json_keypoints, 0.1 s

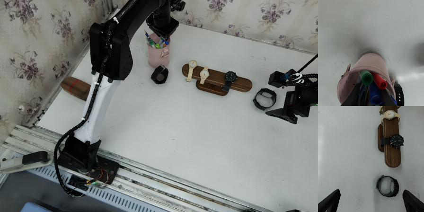R 335 -188 164, 21 57 -79, 97 -1 25, 94. L 513 218 127, 25 3 -97, -33 -94 -11, 30. Camera -100 14 714, 47 17 -87, 33 -94 -1
{"right": {"points": [309.1, -256.5, 259.0, 279.8, -187.9, 149.1, 389.8, -188.7, 178.1]}, "left": {"points": [483.8, 214.6, 243.1, 505.2, 194.6, 124.1, 521.7, 241.4, 129.7]}}

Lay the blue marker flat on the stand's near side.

{"right": {"points": [309.1, -256.5, 259.0, 279.4, -188.0, 149.0, 389.9, -188.7, 178.1]}, "left": {"points": [481.1, 213.9, 251.7, 508.5, 193.5, 134.0, 525.1, 240.1, 140.3]}}
